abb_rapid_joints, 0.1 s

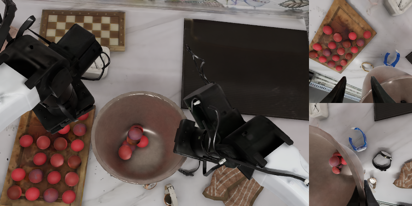R joints 33 72 59 -54 -3 47, 232 -137 160, 30 26 -92, -18 -93 -32, 8. L joints -37 101 98 -81 -1 -71, 279 100 192, 9 -4 -100, 57 -82 8, 46. Camera -4 -7 863, 42 -9 -90, -4 -100 8
T_ROB_R: MoveAbsJ [33.0,71.6,58.7,-53.7,-2.8,47.2], vmax, fine, tool0;
T_ROB_R: g_MoveTo 8.0;
T_ROB_L: MoveAbsJ [-36.5,101.3,97.8,-80.6,-0.6,-71.4], vmax, fine, tool0;
T_ROB_L: g_MoveTo 46.2;

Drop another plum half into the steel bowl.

T_ROB_R: g_MoveTo 0.0;
T_ROB_L: MoveAbsJ [-30.0,99.8,81.7,-67.8,1.0,-68.4], vmax, fine, tool0;
T_ROB_L: g_MoveTo 47.6;
